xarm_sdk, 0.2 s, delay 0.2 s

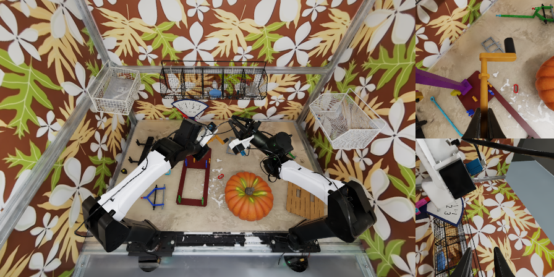R 355 -32 406, 51 79 35, -13 -34 93, 25. L 325 83 285, 60 -39 -70, -70 -68 -23, 8. Camera -118 66 881, 63 0 -78, 0 -100 0
right.set_servo_cartesian([354.6, -32.3, 406.1, 69.4, -4.1, 148.6])
right.set_gripper_position(230)
left.set_servo_cartesian([325.3, 82.9, 285.3, -161.7, -42.8, -58.7])
left.set_gripper_position(74)

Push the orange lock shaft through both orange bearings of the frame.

right.set_servo_cartesian([323.6, -27.2, 397.3, 71.7, 2.9, 156.0])
right.set_gripper_position(238)
left.set_servo_cartesian([281.3, 99.4, 335.6, -158.4, -43.4, -72.0])
left.set_gripper_position(0)
